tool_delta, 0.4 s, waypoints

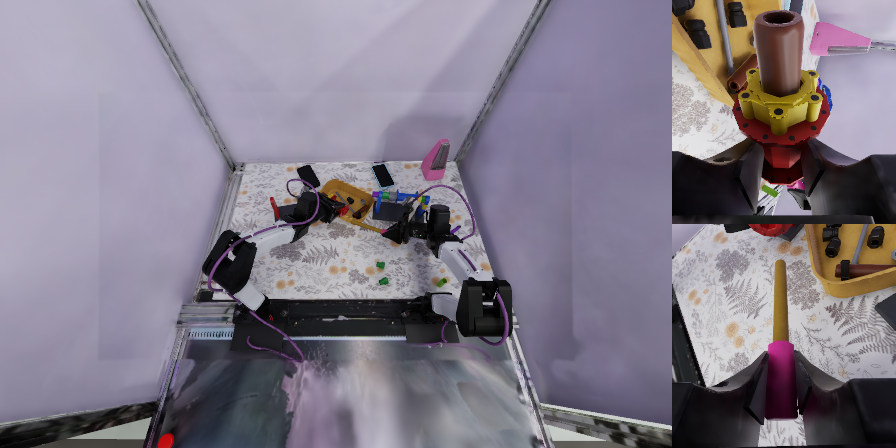R 174 810 440, -86 31 41, 51 37 78, 24. L -1 801 545, 53 45 72, 37 -89 28, 34. Camera 958, -2 86 51, 100 2 0

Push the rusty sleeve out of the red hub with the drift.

R440514555504491466477 L500509500499502600466
